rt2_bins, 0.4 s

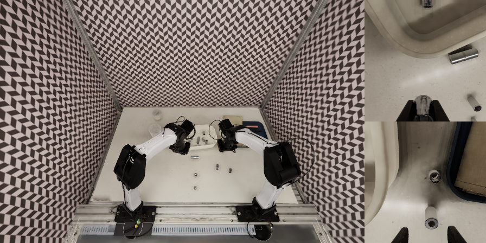R 338 -188 48, 16 3 -99, 13 -99 -1, 40. L 296 73 95, 11 -8 -99, -33 -94 4, 19. Camera -111 55 882, 63 1 -78, 0 -100 -2

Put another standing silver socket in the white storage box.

0 128 128 128 128 129 128 137 196 102 136 117 112 133 255
